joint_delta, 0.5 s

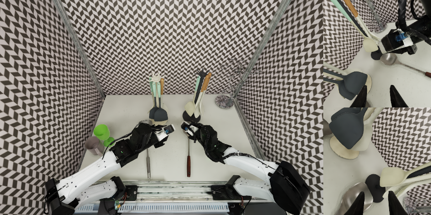R joints 39 69 32 20 16 -42, 329 -100 187, 88 36 -31, 47 -56 69, 32. L joints -51 58 51 -17 -4 29, 235 41 277, 63 -67 -39, -76 -46 -45, 34. Camera -111 57 883, 63 1 -78, 0 -100 -2

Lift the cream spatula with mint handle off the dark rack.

R484578523723597677499 L470549507721379295500
